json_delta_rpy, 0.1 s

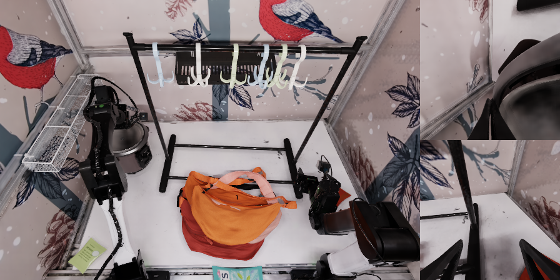R 360 -345 98, 95 -21 -25, -21 -98 0, 90. L 590 428 187, 66 0 -75, -75 0 -66, 0. Camera -131 62 882, 65 0 -76, -1 -100 -1

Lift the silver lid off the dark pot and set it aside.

{"left": {"position": {"x": 0.0, "y": 0.5, "z": 0.2}}}
